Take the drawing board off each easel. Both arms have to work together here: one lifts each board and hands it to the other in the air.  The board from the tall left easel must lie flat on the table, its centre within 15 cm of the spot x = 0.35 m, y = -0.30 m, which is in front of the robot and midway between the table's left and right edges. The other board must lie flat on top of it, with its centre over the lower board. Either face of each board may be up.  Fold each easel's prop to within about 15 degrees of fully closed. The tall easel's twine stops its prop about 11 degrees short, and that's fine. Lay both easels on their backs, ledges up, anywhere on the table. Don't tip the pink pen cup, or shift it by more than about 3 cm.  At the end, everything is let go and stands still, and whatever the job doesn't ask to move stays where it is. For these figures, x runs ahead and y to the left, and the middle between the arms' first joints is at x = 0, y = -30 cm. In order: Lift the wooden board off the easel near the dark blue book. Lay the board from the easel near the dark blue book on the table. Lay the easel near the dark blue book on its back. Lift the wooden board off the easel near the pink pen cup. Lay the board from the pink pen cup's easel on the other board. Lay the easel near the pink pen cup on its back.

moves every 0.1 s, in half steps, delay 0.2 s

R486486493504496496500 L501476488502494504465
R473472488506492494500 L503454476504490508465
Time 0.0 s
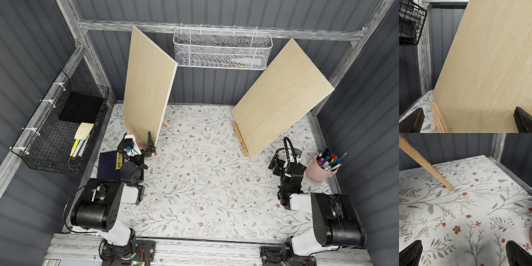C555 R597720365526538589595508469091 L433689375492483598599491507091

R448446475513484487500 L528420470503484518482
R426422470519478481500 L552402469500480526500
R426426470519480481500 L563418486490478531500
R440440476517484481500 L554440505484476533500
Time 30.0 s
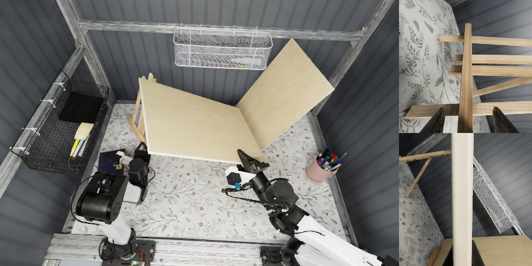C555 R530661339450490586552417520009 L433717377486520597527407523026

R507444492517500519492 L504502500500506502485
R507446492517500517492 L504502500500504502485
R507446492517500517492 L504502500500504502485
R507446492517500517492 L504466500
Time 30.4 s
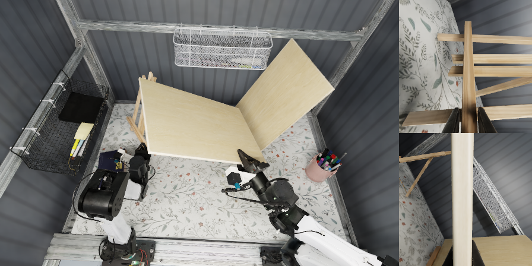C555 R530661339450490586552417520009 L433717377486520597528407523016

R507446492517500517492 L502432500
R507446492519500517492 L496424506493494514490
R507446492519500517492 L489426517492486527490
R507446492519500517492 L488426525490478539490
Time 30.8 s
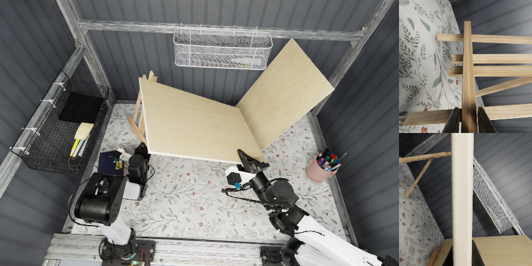C555 R530661339450490586552417520009 L433713377488523597530408526016

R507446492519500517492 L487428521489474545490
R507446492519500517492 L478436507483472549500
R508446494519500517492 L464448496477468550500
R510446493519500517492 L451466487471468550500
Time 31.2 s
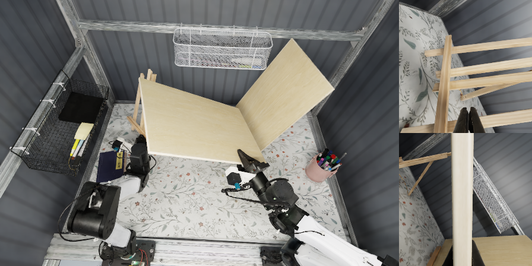C555 R530661339450490586552417520009 L433701383476522595543415531000

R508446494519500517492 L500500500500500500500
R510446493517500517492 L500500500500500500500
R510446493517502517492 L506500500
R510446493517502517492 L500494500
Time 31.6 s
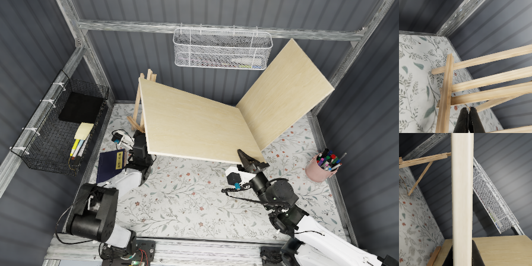C555 R530661339450490586552417520009 L431699383468525591550423539000

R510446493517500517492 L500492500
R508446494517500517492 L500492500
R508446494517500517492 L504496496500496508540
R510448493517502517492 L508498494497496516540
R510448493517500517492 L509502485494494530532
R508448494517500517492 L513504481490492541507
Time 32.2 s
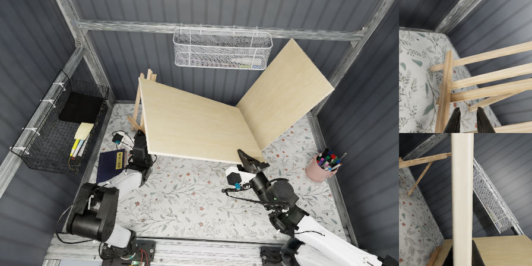C555 R530661339450490586552417520009 L432699383467525591552424539039

R508448494517500517492 L511506475489490549500
R508448494517500517492 L508510469487486553500
R508448494517500517492 L504510468485486555500
R508450494517500515492 L504508468485484555500
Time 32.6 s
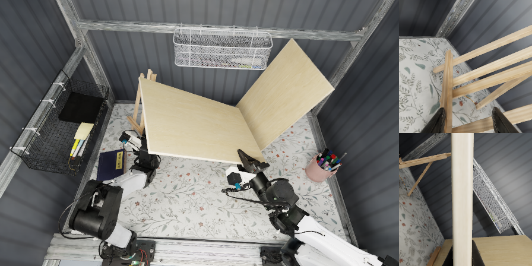C555 R530661339450490586552417520009 L436701382462523590566438543046

R508448494517500515492 L504504470485484555500
R508448494517500515492 L508504469485484555500
R505448492519500515492 L510504473483484555500
R505450492517500515492 L512504475483482555500
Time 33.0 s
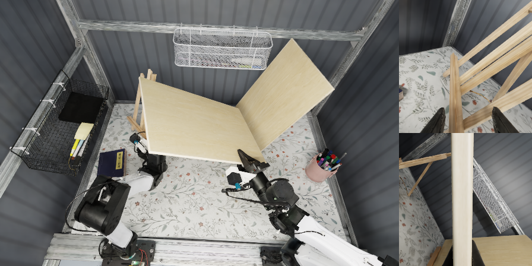C555 R530661339450490586552417520009 L440702379454519587577460549046

R507448492517500515492 L515502481483482555500
R508450494517502515492 L519498487485482553500
R508450494517502515492 L524492495485482551500
R508450494517500515492 L526488498485482549500
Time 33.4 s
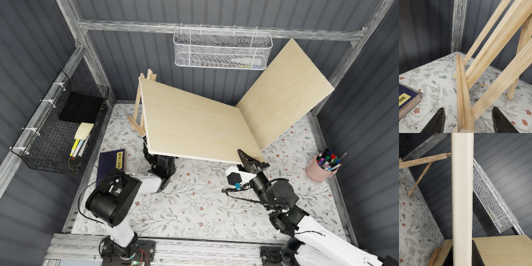C555 R530661339450490586553417520009 L444706377447514583583488555046

R508452494517500515492 L526490500485482547500
R508452494517500515492 L522492499486482541500
R506452494517500515492 L518492497488484535500
R508452494517500515492 L514490495490486527500
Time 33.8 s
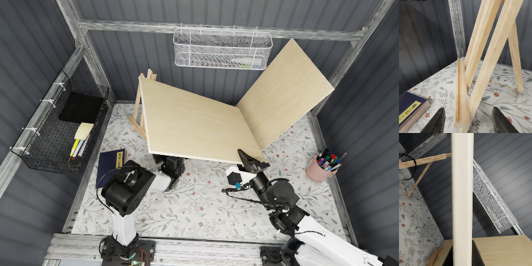C555 R530661339450489586553417520009 L450707378440507580580513559046

R508452494517500515492 L512488495491488521500
R508454494517500515492 L512492495493490518500
R506452494517500515492 L514496497491490517500
R506454494517500515492 L516500497491492517500
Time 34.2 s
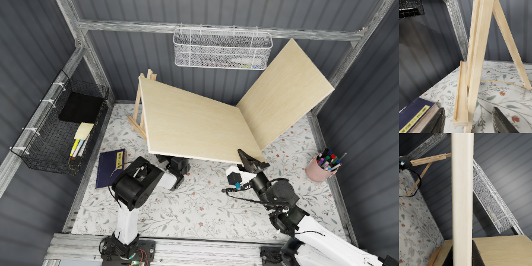C555 R530661339450489586553417520009 L452706379436503577575526561046

R506452494517500515492 L514498497493492514500
R508452494517500515492 L508498496496494508500
R506452494517500515492 L504498494498496504500
R505452492517500515492 L502494494
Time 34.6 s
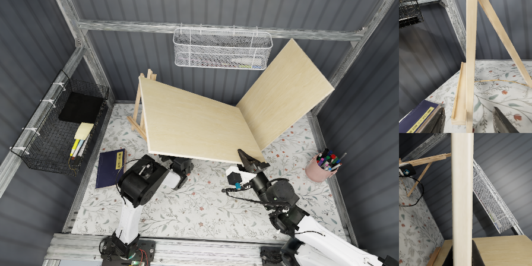C555 R530661339450489586553417520009 L455707379434501575571534562046

R505452492517500515492 L502496494
R508452494517500515492 L502496496
R508452494517502515492 L502496496
R508452494517500515492 L502496496
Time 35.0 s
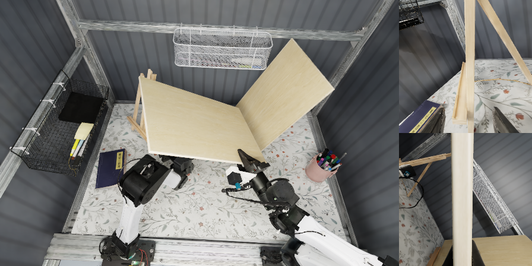C555 R530661339450489586553417520009 L455707379433501575570535562046

R508452494517500515492 L502496498
R508452494517502515492
R505452492517500515492
R508452494517500515492
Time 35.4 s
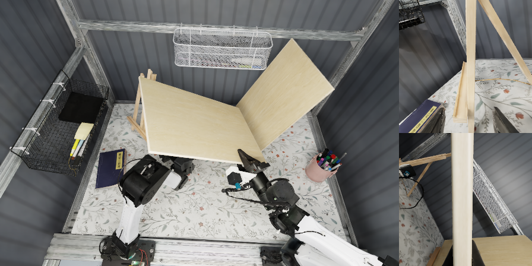C555 R530661339450489586552417520009 L455707379433501574570535563046

R508452494517502517492
R508452494517500517492 L489482525500494498500
R508452494517500517492 L479468549498490494500
R508452494517500517492 L464472560498492496500
R508452494517500517492 L443486558496494498500
